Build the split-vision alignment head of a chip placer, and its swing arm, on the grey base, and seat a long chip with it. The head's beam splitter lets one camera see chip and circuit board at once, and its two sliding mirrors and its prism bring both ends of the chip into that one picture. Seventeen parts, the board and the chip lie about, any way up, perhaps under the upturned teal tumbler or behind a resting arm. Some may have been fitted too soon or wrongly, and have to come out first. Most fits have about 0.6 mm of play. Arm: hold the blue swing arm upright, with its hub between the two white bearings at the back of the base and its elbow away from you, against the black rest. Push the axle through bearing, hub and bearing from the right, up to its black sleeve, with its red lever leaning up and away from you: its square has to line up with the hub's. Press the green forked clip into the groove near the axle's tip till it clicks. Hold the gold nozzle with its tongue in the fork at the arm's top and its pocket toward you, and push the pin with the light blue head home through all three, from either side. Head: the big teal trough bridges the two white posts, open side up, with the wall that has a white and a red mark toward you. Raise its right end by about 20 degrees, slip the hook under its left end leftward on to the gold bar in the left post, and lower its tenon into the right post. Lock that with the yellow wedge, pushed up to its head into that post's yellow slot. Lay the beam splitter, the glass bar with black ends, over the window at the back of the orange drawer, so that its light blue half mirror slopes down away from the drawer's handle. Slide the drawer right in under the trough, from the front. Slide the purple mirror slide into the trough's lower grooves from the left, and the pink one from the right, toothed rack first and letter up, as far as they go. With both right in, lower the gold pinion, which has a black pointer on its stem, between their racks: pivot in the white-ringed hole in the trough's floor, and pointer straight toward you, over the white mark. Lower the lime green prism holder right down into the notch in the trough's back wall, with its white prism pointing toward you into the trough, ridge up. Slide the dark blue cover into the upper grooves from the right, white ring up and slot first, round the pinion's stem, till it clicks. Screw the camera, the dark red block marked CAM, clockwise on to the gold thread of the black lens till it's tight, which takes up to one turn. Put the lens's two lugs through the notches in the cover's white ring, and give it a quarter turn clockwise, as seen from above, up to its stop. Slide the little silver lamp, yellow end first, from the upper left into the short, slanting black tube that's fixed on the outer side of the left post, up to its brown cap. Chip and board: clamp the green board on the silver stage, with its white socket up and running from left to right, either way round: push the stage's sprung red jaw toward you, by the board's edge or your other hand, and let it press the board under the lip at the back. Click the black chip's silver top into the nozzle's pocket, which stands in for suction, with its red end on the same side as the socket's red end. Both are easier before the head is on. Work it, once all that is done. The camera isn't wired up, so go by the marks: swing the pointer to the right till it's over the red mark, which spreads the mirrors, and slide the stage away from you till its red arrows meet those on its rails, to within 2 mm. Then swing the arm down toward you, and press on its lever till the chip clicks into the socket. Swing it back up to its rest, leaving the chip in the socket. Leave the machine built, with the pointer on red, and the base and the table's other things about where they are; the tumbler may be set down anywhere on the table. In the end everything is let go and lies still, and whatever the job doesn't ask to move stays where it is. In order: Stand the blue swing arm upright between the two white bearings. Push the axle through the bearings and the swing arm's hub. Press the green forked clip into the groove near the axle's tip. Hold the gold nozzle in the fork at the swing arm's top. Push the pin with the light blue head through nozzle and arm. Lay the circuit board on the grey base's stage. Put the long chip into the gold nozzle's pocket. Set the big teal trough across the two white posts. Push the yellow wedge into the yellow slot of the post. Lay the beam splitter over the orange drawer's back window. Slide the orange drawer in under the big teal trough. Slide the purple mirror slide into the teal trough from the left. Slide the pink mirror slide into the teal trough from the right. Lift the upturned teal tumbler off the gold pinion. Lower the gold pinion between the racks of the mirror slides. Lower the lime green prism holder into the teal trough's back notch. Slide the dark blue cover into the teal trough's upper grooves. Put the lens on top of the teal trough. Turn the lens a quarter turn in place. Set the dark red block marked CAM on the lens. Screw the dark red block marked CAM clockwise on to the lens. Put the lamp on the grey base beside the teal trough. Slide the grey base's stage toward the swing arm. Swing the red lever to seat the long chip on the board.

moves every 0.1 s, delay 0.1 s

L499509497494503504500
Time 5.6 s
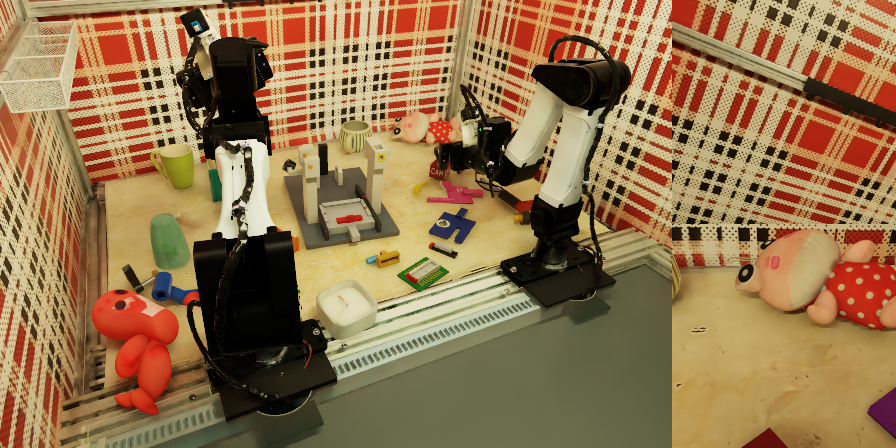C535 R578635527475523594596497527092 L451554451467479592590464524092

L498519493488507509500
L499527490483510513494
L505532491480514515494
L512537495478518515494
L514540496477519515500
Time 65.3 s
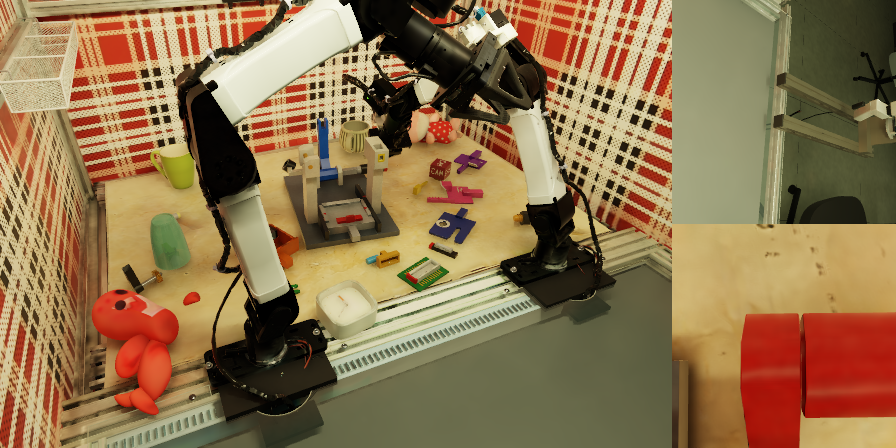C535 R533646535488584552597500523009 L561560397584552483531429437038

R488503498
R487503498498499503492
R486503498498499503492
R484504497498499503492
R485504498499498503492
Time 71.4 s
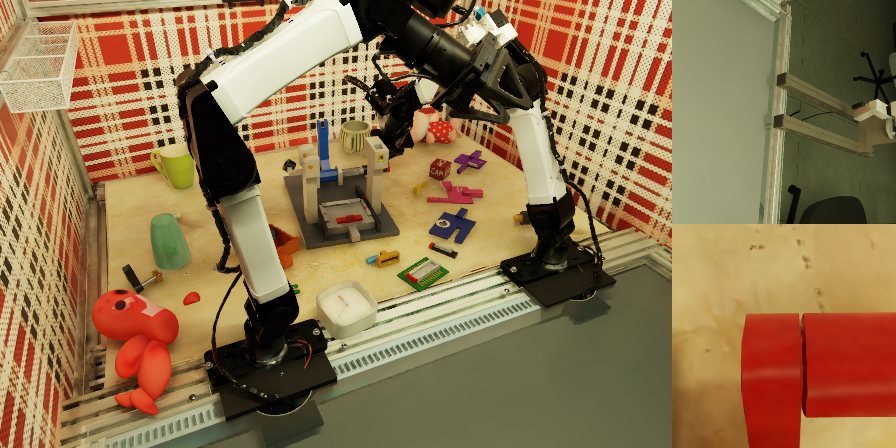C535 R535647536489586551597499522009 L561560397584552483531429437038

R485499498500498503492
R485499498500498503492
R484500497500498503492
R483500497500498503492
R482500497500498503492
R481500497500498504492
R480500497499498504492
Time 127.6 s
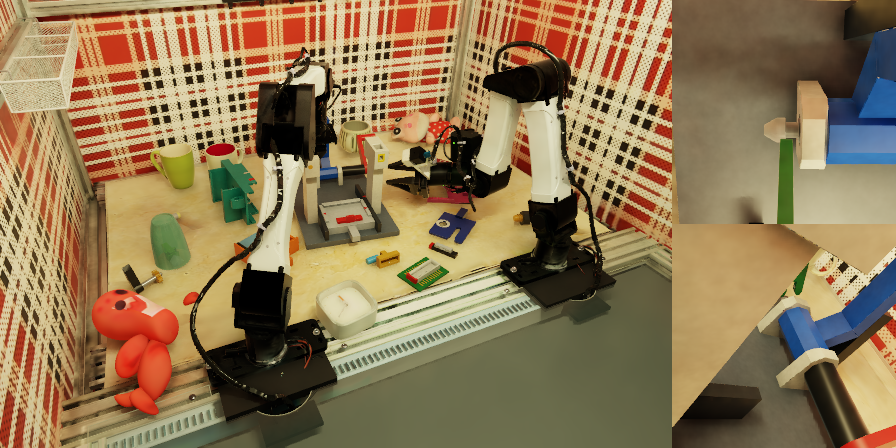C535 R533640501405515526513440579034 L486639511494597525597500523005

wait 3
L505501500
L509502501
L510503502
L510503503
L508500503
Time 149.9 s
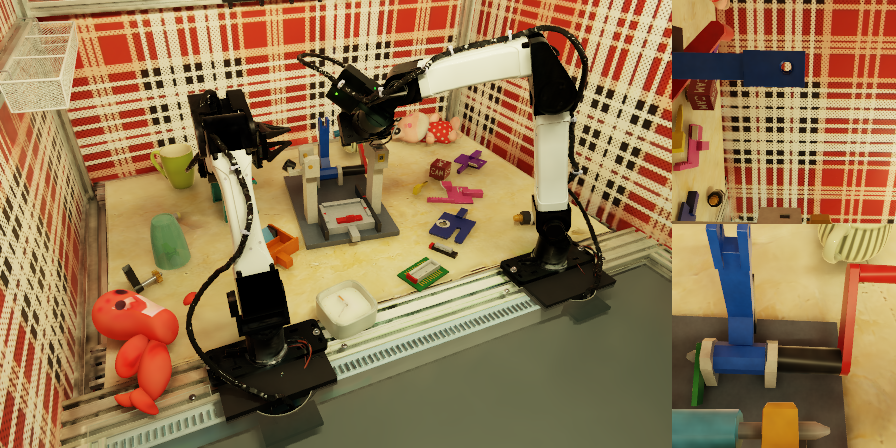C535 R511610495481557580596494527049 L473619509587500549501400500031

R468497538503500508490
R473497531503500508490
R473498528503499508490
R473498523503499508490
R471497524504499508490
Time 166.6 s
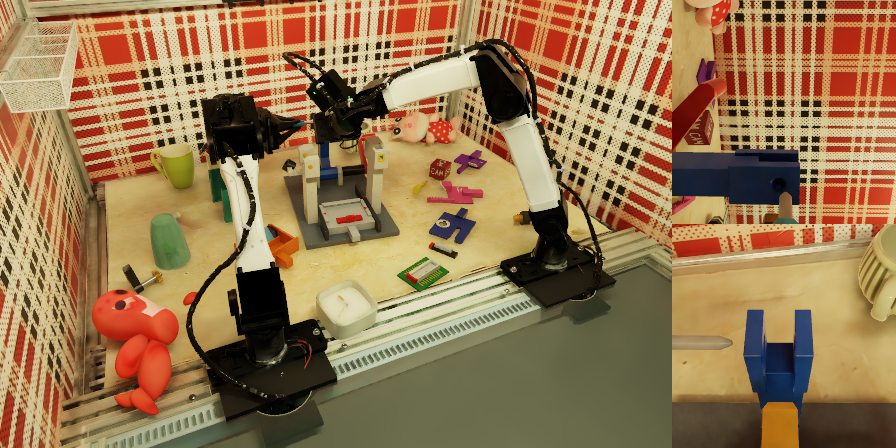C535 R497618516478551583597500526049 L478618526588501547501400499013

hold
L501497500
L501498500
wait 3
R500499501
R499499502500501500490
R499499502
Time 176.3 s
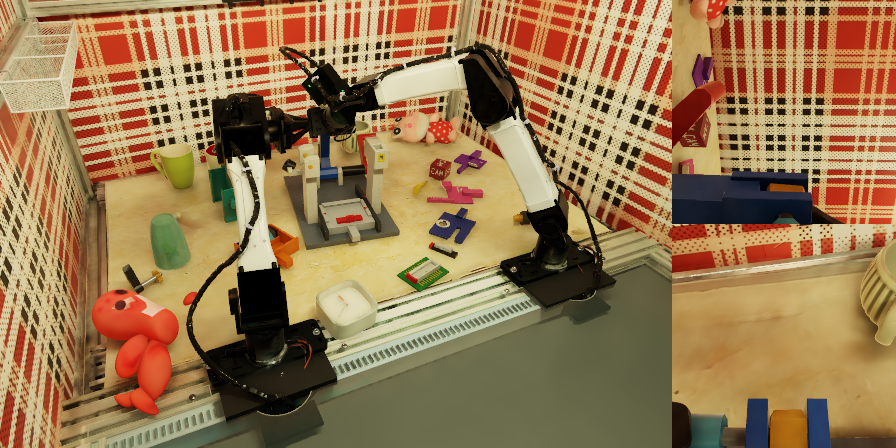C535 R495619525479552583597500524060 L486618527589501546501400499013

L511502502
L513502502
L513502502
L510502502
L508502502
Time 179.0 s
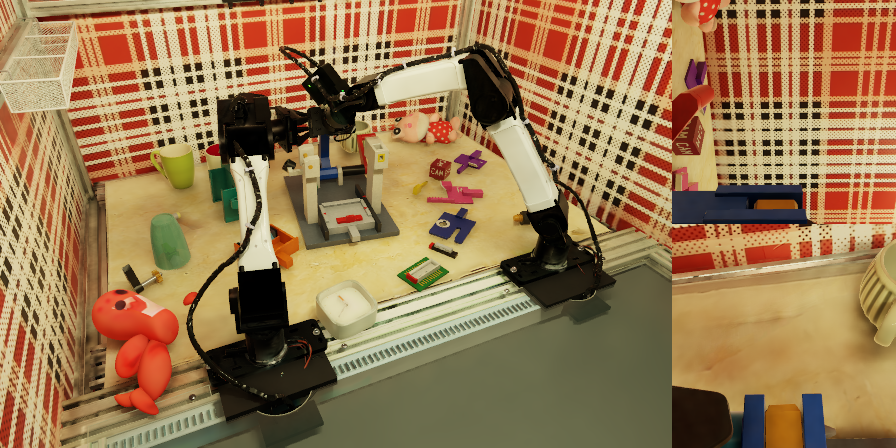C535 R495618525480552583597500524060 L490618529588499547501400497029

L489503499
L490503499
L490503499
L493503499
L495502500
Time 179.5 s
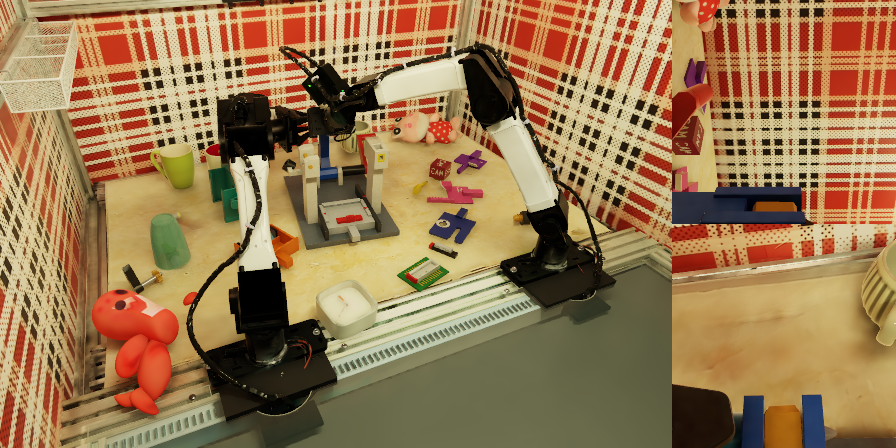C535 R494618525479552583597501524060 L490618528588499547501400497029

L496502501
L497501501
L498501501
L498501501
L498501502
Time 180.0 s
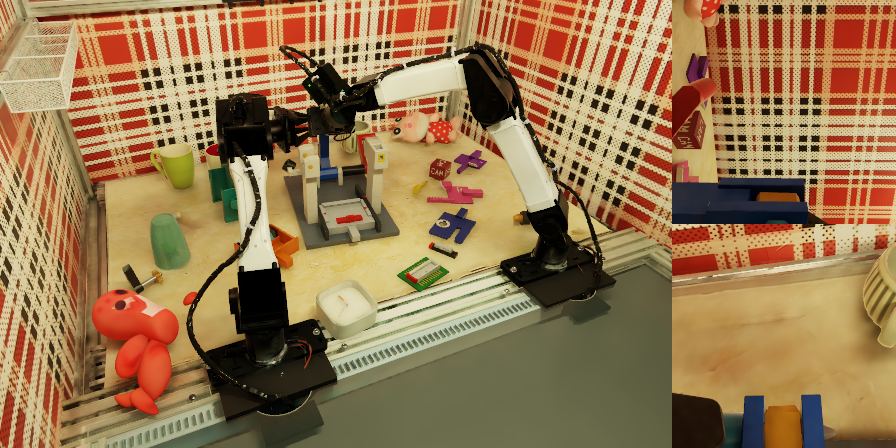C535 R494618525479552583597501524060 L489618528589500546501400498029

L498501502
L498500501
L498500501
L499501501
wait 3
R504494487 L495501497
R506488474500499499500 L489501494
R507487475 L490501494
R511483467500498500500 L487500491
R515483465499497500500 L487499488
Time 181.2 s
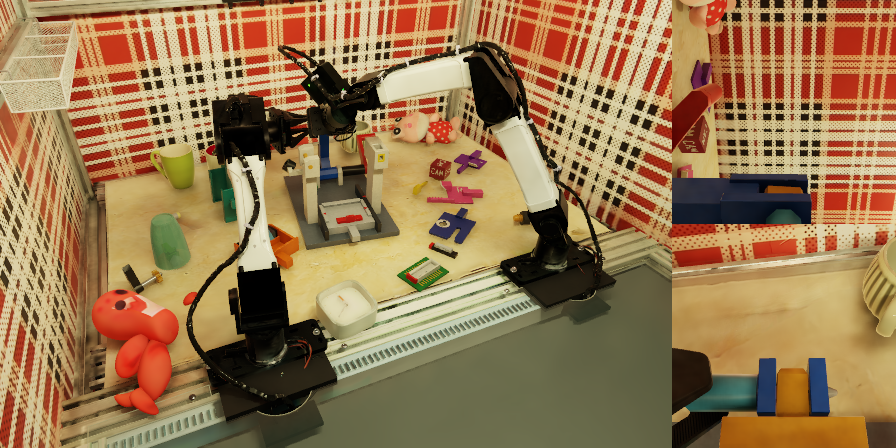C535 R494614518477552583596501526060 L484619528588500548501400499029

R520486461498497498500 L485497485
R515491470498498499500 L490494487
R515492469498498498500 L496491491
R518495467498498497500 L502488493502502500500
R522495460497497496500 L506488494502503500500
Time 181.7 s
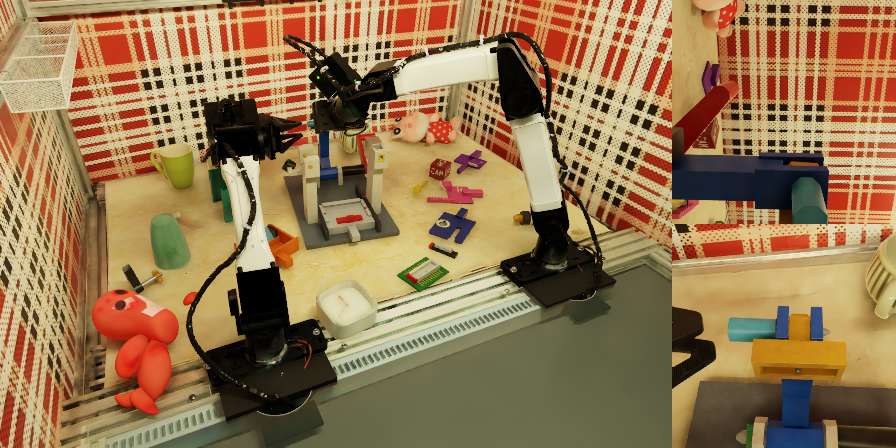C535 R499608506474553580595501531060 L479621526587500549501400500029

R517495469498497497500 L506488494
R518494470498498498500 L505489494
R521497469498498497500 L505489495
R524500461497497496500 L503489497
R519501469498498497500 L502488498
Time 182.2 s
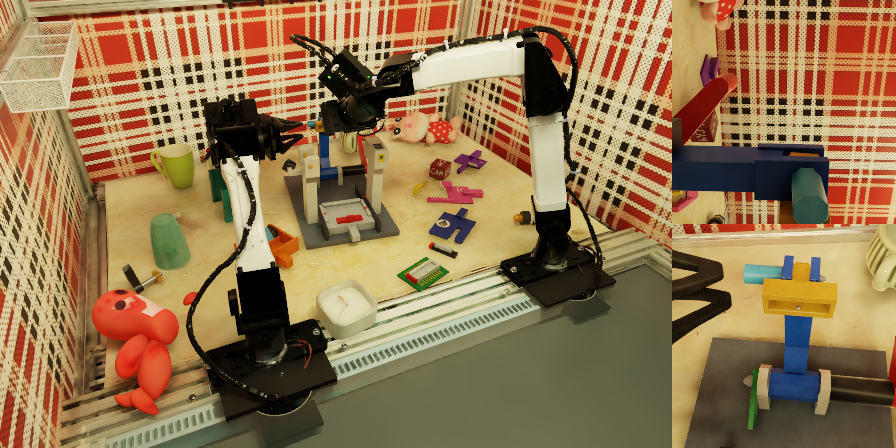C535 R503604492470556577593500536060 L480621525588500547500400500029

R521504470498498497506 L501491499
R525510471498499497506 L500496500
R529515464497498495500
R522510472498498497500 L500503501
R522513475498498498507 L500503501
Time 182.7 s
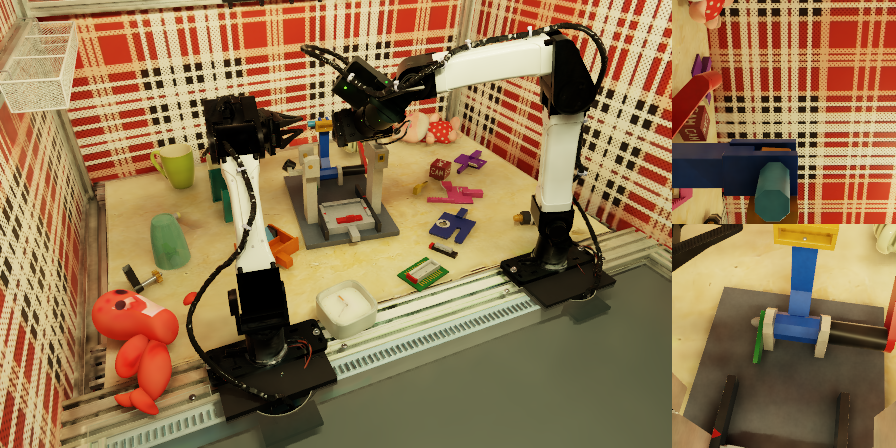C535 R509604478466559574591500542065 L480618524588499547500400497029

R526520477498498497507 L500503501
R530527472498498497500 L499503501
R521519477499498498500 L500503501
R521520479499498499507 L500503501
R523523480499499499507 L500503501
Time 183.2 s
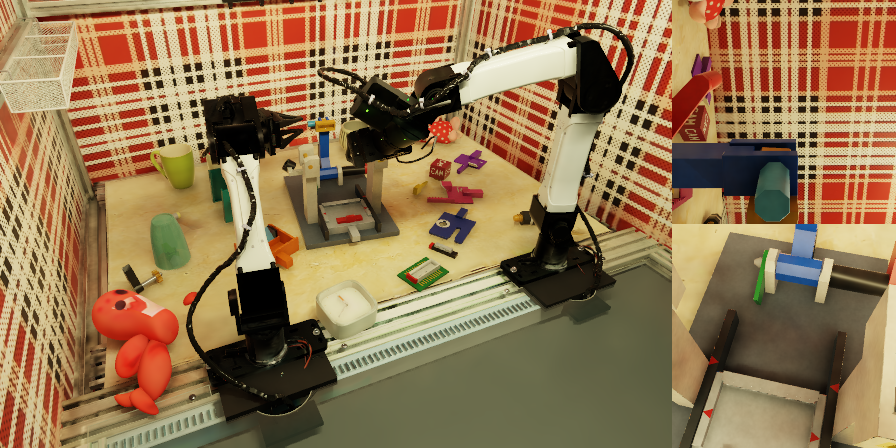C535 R516610469464561571589499546073 L480618524588499547500400497029

R528529476499498498500 L499503501
R520521481 L499503501
R519521482499498500507 L500503501
R521522481499498501507 L500503500
R526528475498497500500 L500503500
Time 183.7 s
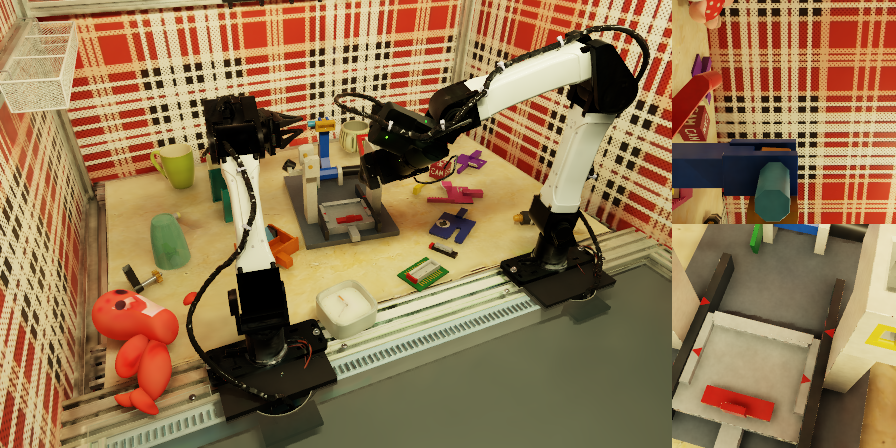C535 R524618460462563567587498550083 L480618524588499547500400498029

R520521482 L500503500
R519521483499499500507 L500503500
R521524482499499500507 L500502500
R527530476499497499500 L500502500
R522523484 L500502500
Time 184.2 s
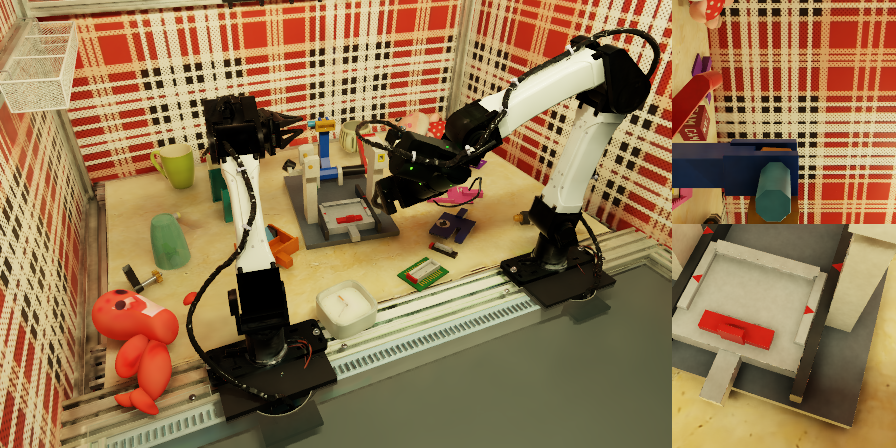C535 R532628449459566563583498556091 L480618524588499547500400498029

R521521485499500500500 L500502500
R523522483499500500500
R528529477499498499500
R524523485
R525522487500500498500 L500502500
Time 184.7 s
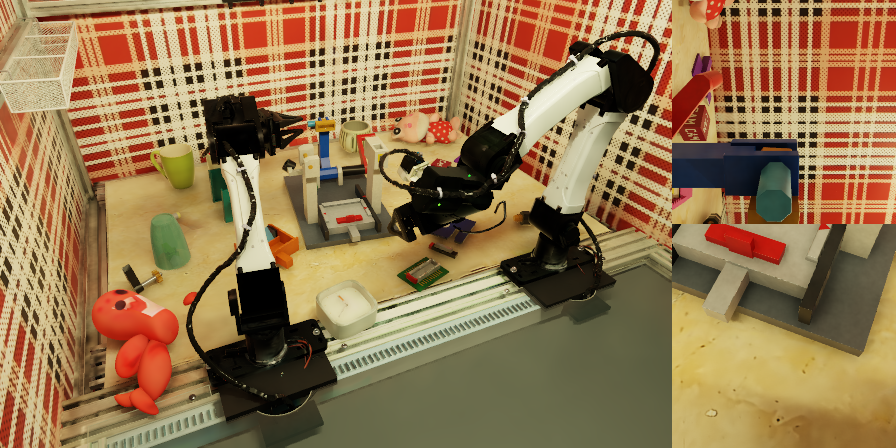C535 R539636439455568558579500561091 L480618524588499547500400498029

R526523485500499499500
R530527480500498497500
R526523487501499497500
R523519491501501497500
R522519493502501496500
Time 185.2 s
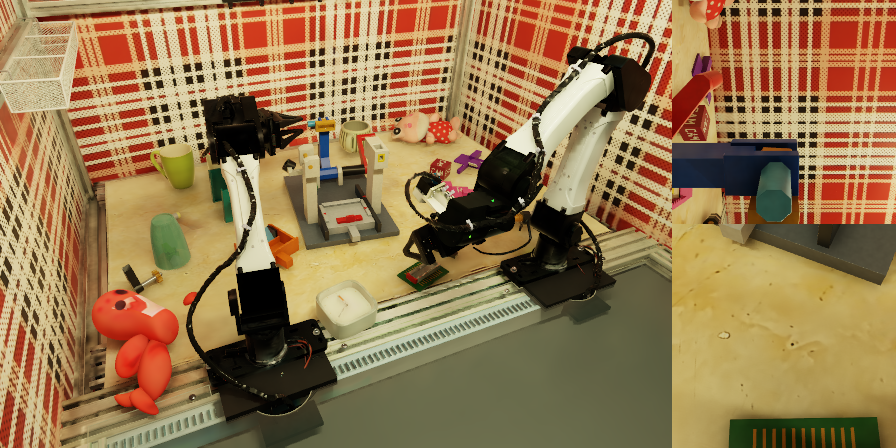C535 R544641430451569553577505563091 L480618524588499547500400498029

R523519494503500495500
R522518496503500495500
R521516500504501494500
R519515502504501494500
R519515503505501494500
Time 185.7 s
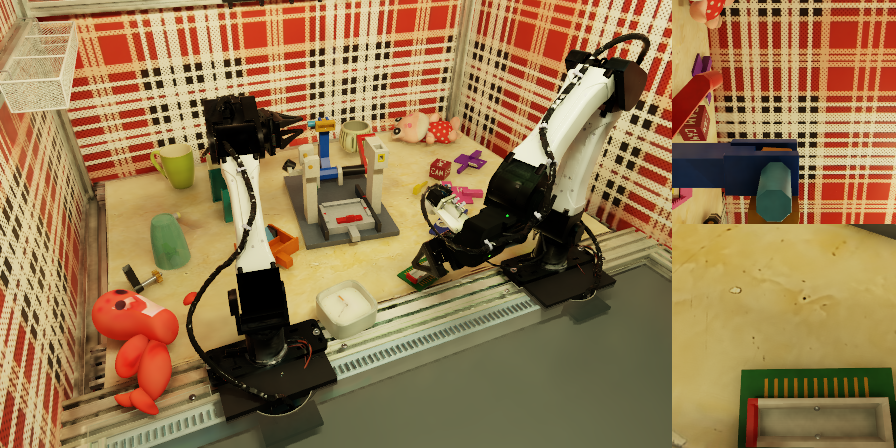C535 R547644425450570551576507565091 L480618524588499547500400498029

R518513502504500494500
R518513502504500494500
R517513503504500494500
R516513505505500494500
R514512508505500493500
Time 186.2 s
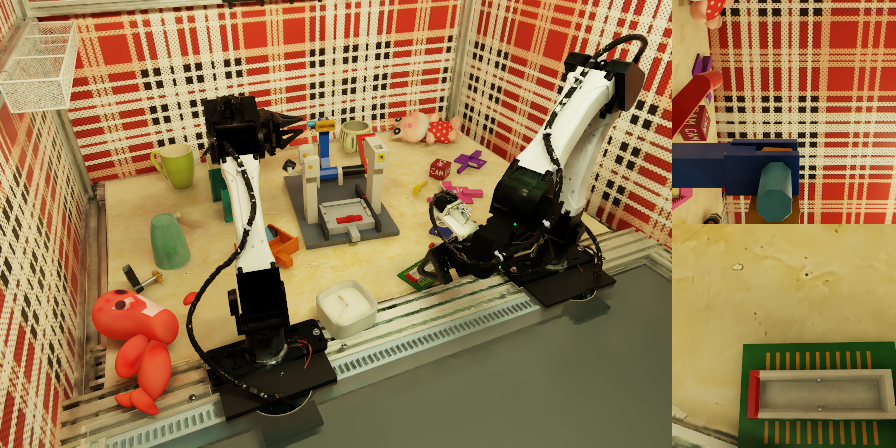C535 R549645422449570550575508565091 L480618524588499547500400498029

R513511509505500493500
R513510510505500493500
R513510510505500493500
R513510510505500493500
R512510509505501494500
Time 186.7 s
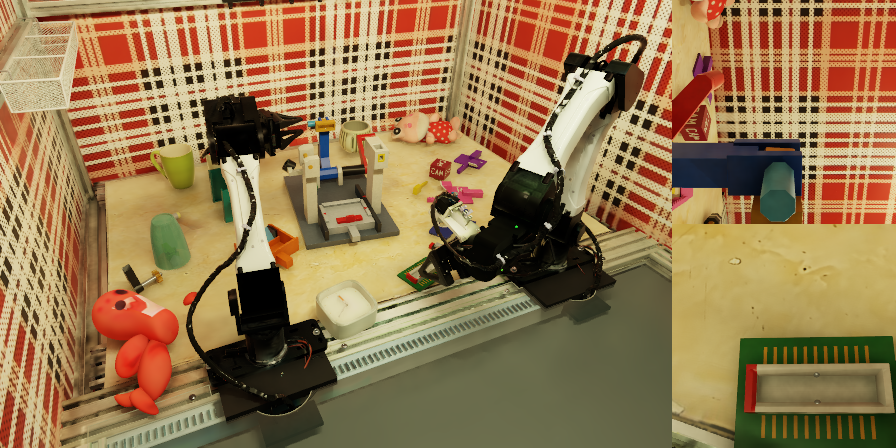C535 R551646423451570551576505565091 L480618524588499547500400498029

R508507506503501496500
R504503503
hold
hold
hold
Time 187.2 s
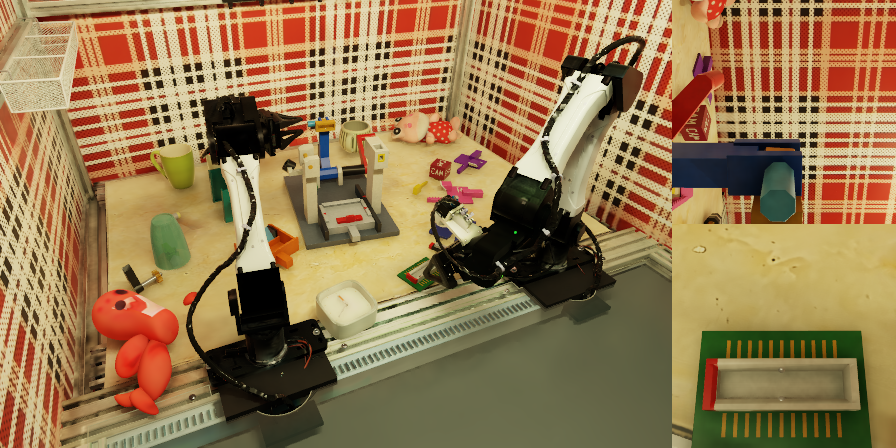C535 R553648424454571554576500565091 L480618524588499547500400498029

hold
R496505503
R493510507
R489515511
R485516511
R485512505
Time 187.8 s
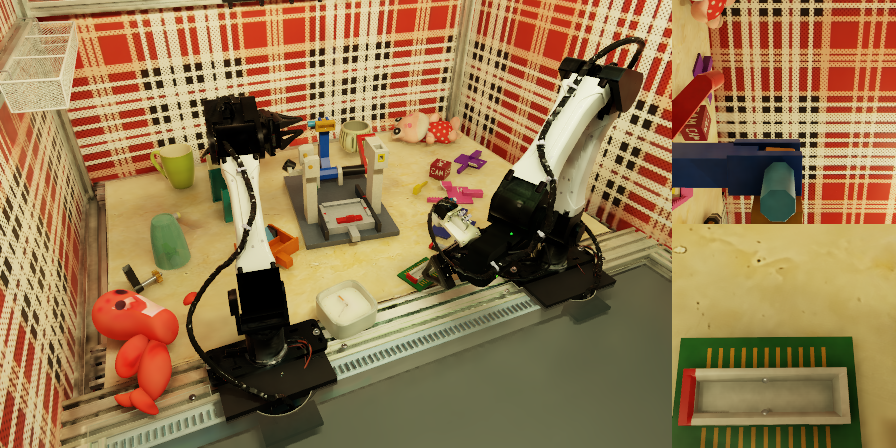C535 R553651427455571555577499564091 L480618524588499547500400498029

R485511502
R485509501
R486510503
R488508503
R488507502
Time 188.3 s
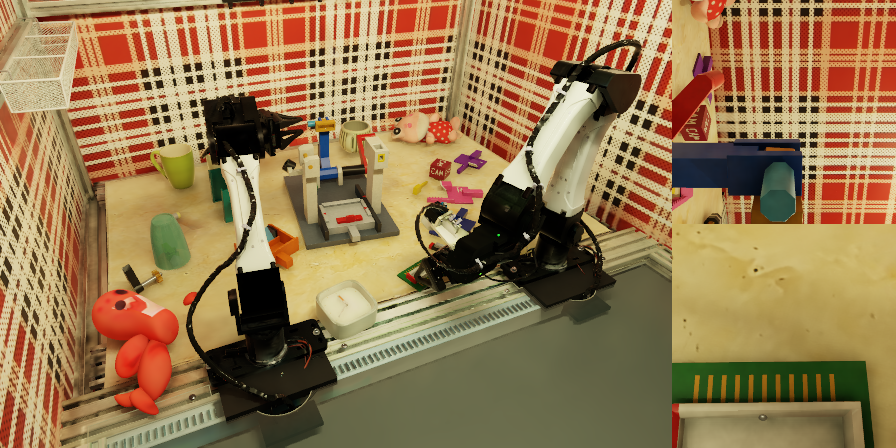C535 R549656430455571554577499564091 L480618524588499547500400498029

R489506502
R489507502
R489507503
R490506502
R491503501
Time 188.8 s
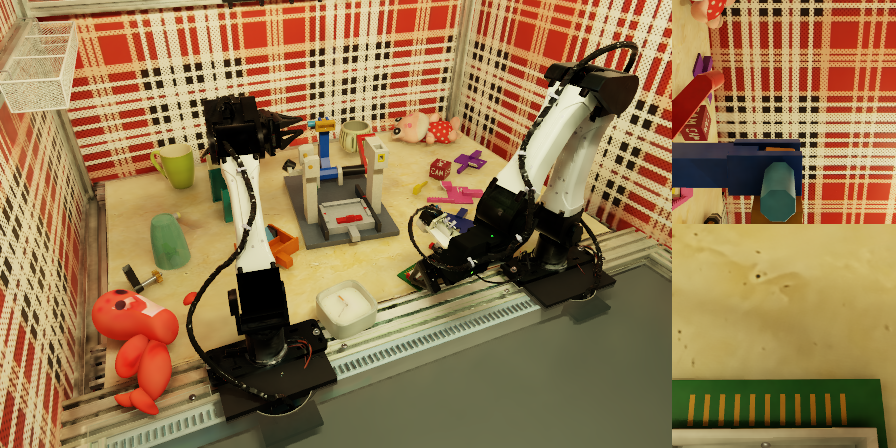C535 R548658432455571554577500564091 L480618524588499547500400498029

R493502499
R494501499
R495501500
R495501500
R496501500
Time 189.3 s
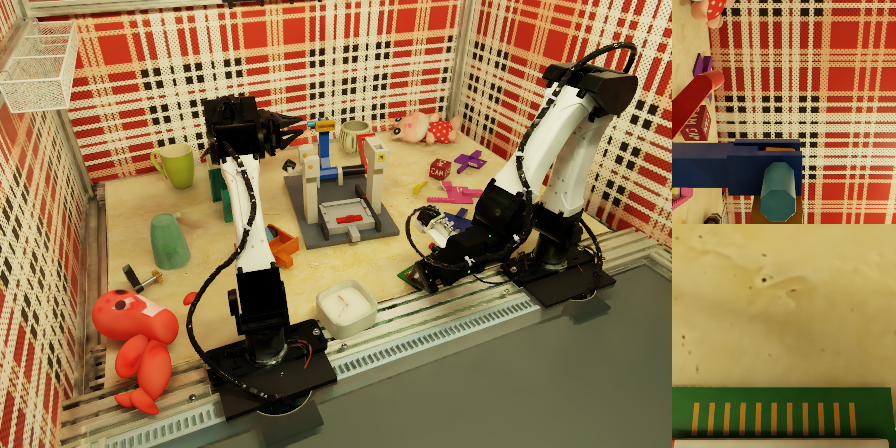C535 R547658432454571554576500565091 L480618524588499547500400498029

R497501500
hold
hold
hold
hold
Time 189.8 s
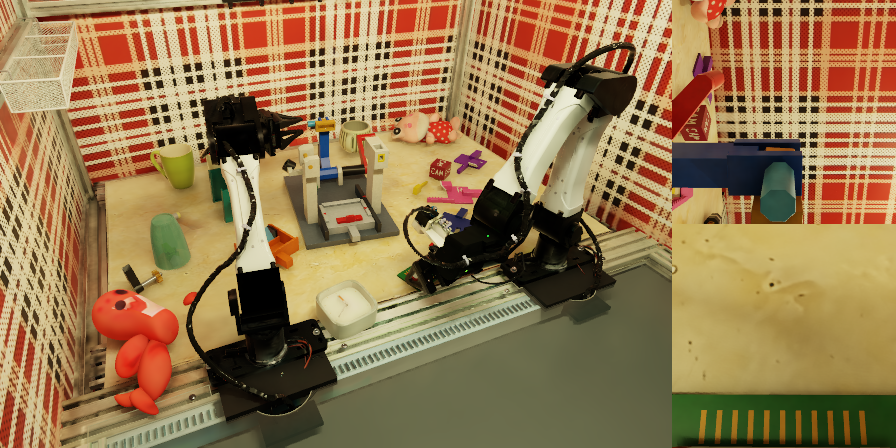C535 R546659432454571553576501565091 L480618524588499547500400498029

hold
R501500500500501500460
R501500500500501500460
R501500500500501500460
R500499500500501500460
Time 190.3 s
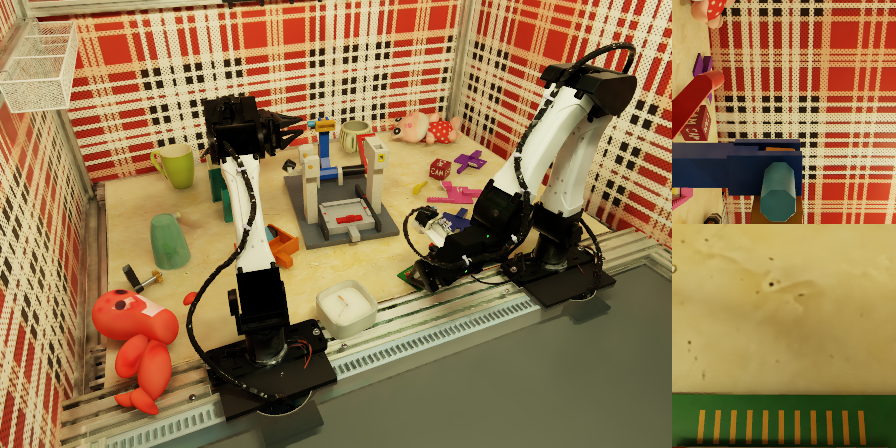C535 R546659432454571553576501565078 L480618524588499547500400498029

R500499500500501500460
hold
hold
hold
hold
hold
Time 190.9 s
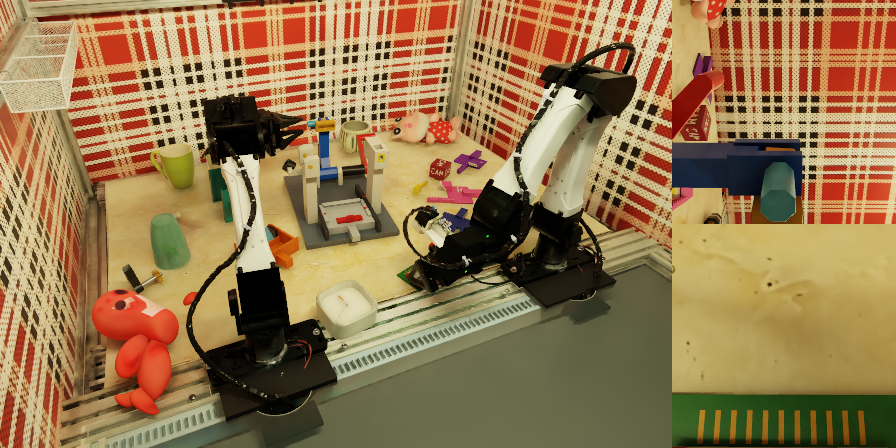C535 R546659432454571554576501565078 L480618524588499547500400498029

hold
R497486502
R494474505501501500490
R484469513502504501490
R474468521503506502490
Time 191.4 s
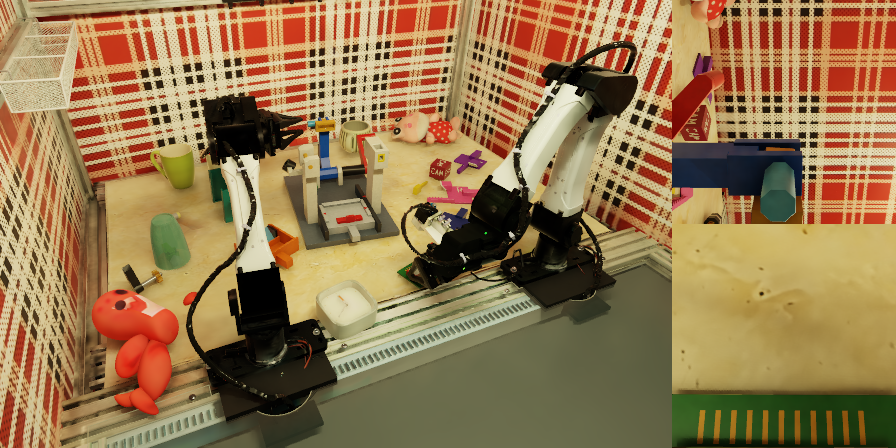C535 R544654433456571555578500562078 L480618524588499547500400498029

R471474527506506501490
R469476529507506500490
R468477528509505500490
R467475528509505500490
R466474528510505501490
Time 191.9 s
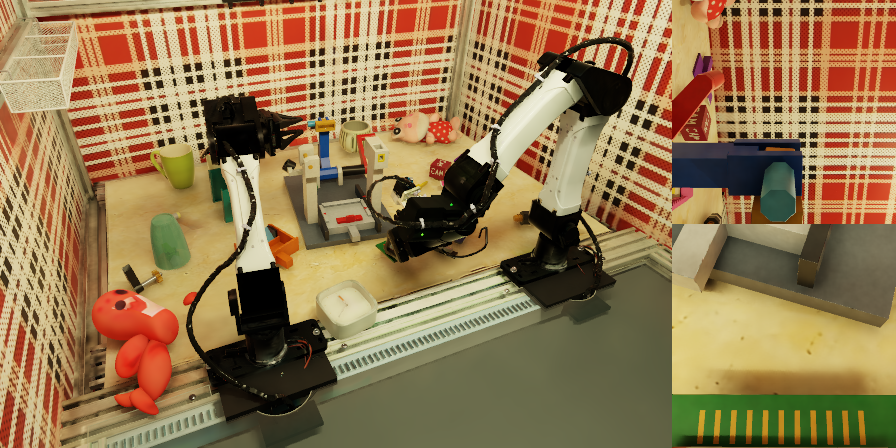C535 R534647443463570561585499553078 L480618524588499547500400498029

R466473529510506501490
R467473529510506500490
R468474531510507500490
R469476533510507500490
R470478534510507500490
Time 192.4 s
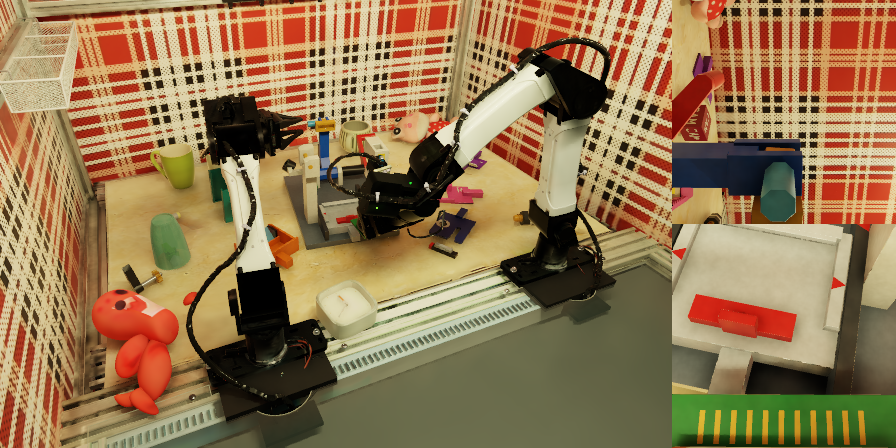C535 R521640453470565569590496543078 L480618524588499547500400498029

R472484537510507500490
R474488540510508500490
R476492540510508500490
R482492529508505501490
R485495524508504501490
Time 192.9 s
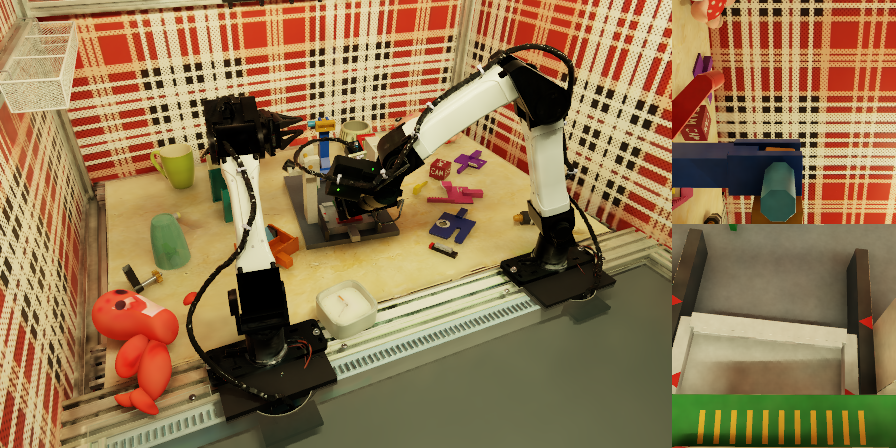C535 R511638467480561577594491532078 L480618524588499547500400498029

R487497522507503502490
R485499523507504503490
R487499523507504503490
R487496520507503504490
R488492514506502504490
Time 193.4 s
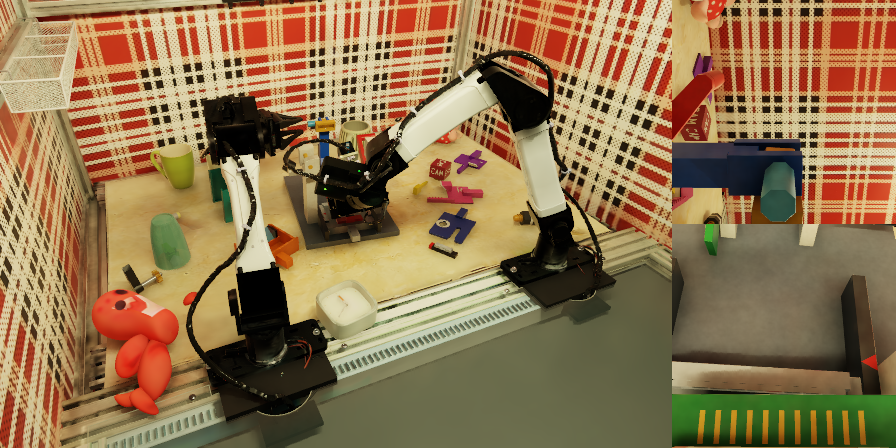C535 R509642475485559580596488527078 L480618524588499547500400498029

R490493510506501504490
R491495509505501504490
R492498508505501504490
R493501508505501503490
R494502508505501503490
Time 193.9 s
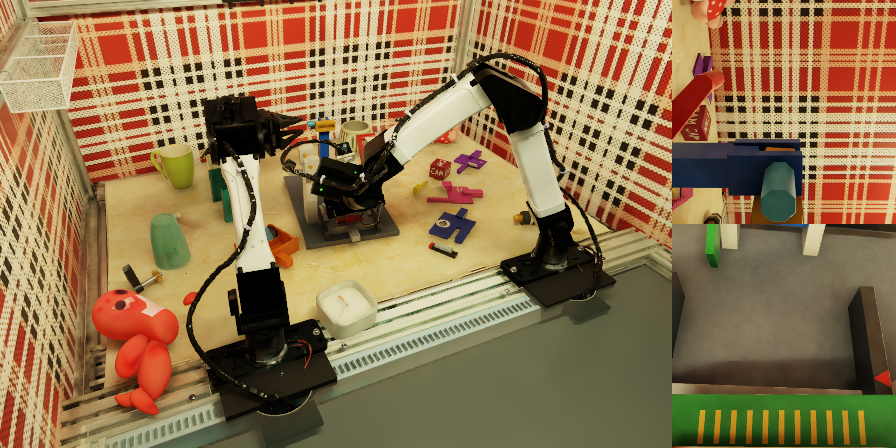C535 R507643477485557581596489525078 L480618524588499547500400498029

R495500508504500503490
R496498507504500502490
R498497507504500502490
R498497505504500501490
R499497505504500501490
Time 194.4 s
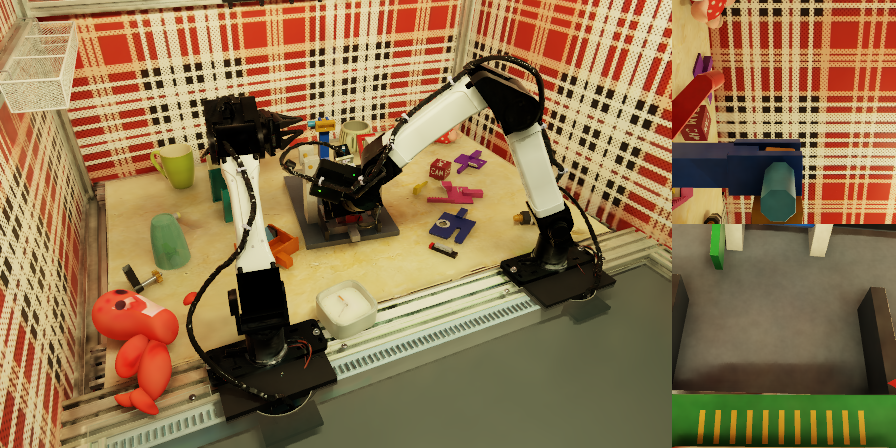C535 R506644477484556581596490526078 L480618524588499547500400498029

R499497505504501501490
R500497505504501501490
R500497504
R500499502
hold
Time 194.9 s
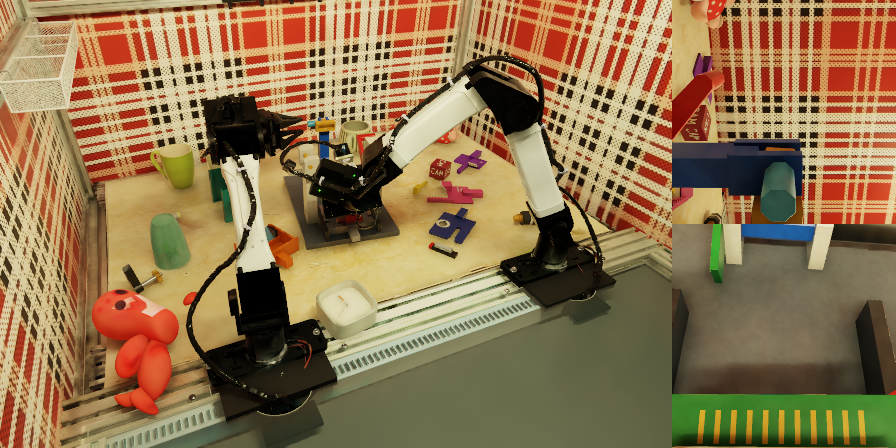C535 R506643479484553583596490525078 L480618524588499547500400498029

hold
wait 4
R500504499
R500507499498499500490
R500510500
R500511500
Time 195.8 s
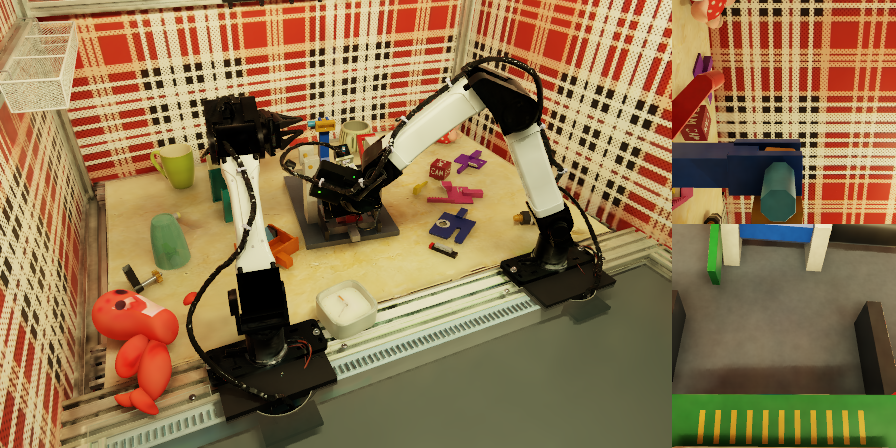C535 R507645479485553583596489524078 L480618524588499547500400498029

R498508500
R498505499
R496502497
R495502496498498500490
R494502495
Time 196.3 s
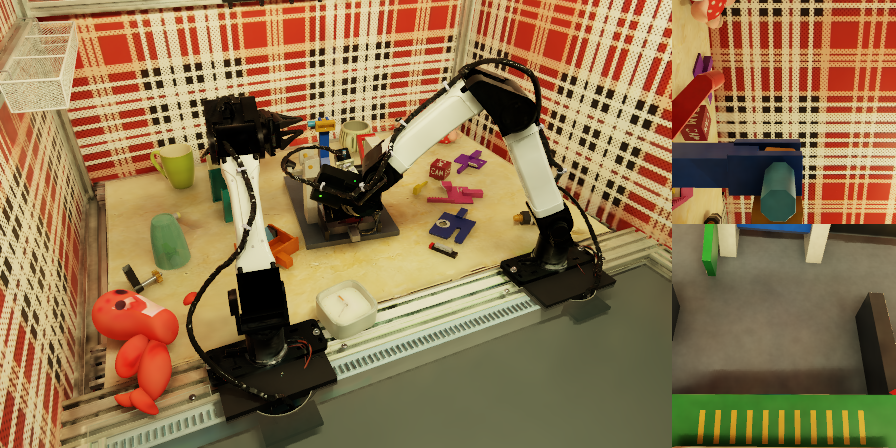C535 R507646479485553584596489525078 L480618524588499547500400498029

R492501495
R492501496
R492501497
R494501497497499501490
R495501497497499501490
R496502498497499503490
R497502499496499504490
R497503499496499506490
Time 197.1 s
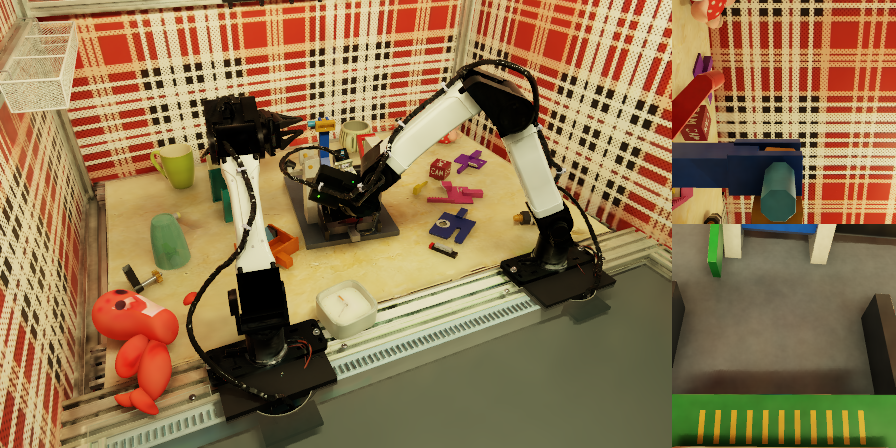C535 R506646479484553584596490525078 L480618524588499547500400498029

R499504498496499507490
R500504498495499508490
R501505498494498509490
R500504498494498507490
R500503497494498504490
